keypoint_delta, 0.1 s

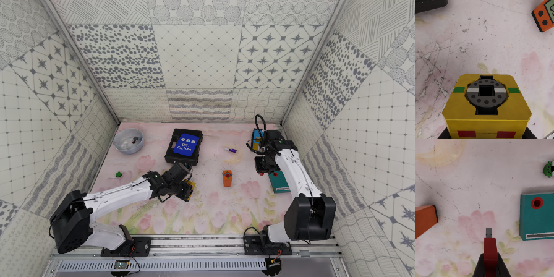R 263 728 396, 0 99 17, 100 0 0, 11. L -99 788 323, 33 90 28, 87 -17 -47, 52. Camera 878, 0 78 63, 100 -1 0

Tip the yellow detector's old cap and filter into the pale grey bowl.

R500500500511500500489500500 L525487486531460533562461537
